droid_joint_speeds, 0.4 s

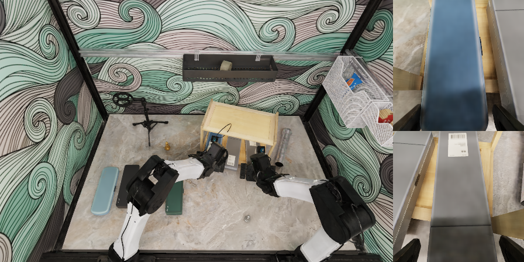R joints 23 96 40 6 19 21, 376 -203 48, 70 -6 -72, -9 -100 0, 94. L joints -43 123 78 -6 -20 -20, 429 -10 44, 67 -16 -73, -25 -97 -1, 85. Camera -121 67 899, 64 -1 -76, 0 -100 1

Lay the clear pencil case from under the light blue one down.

[0.00, 0.00, -0.01, 0.00, 0.00, 0.00, 0.00, 0.00, -0.01, -0.01, 0.00, 0.00, 0.00, 0.10]
